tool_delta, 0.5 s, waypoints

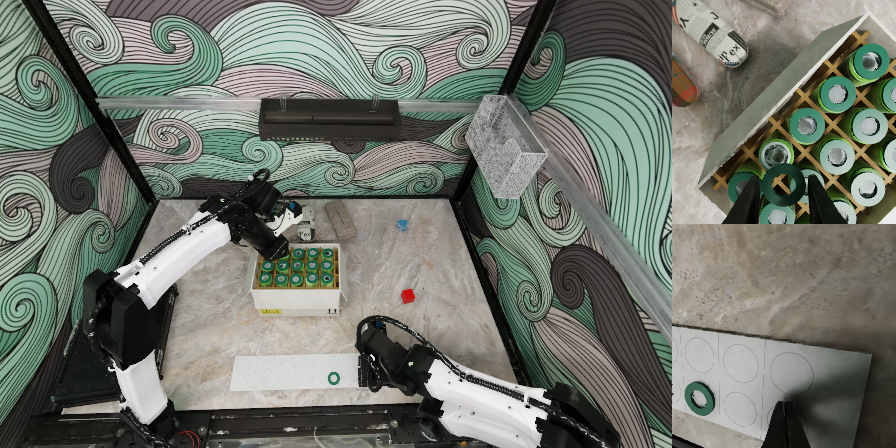R 95 848 239, -31 92 24, 95 29 11, 0. L -130 675 485, 28 91 30, 72 0 -70, 30. Camera 865, 2 76 65, 100 -2 0

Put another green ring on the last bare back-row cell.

R480521504491491499500 L500497506500498499498
